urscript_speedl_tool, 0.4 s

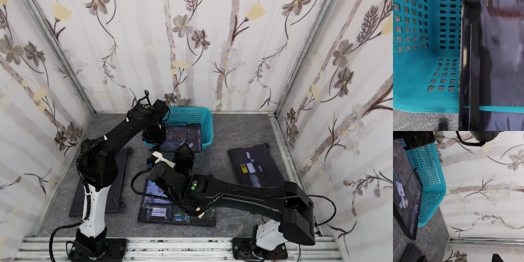R -42 598 398, 4 24 97, 21 -95 22, 54. L -181 753 554, -1 98 17, 100 1 2, 21. Camera 885, 1 77 64, 100 -1 0

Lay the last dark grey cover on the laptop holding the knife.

speedl(in_tool([0.000, 0.000, 0.000, 0.00, 0.00, 0.00]), a=5) # right
rq_move(107) # right
speedl(in_tool([-0.006, -0.001, 0.008, 0.00, 0.00, 0.01]), a=5) # left
rq_move(236) # left
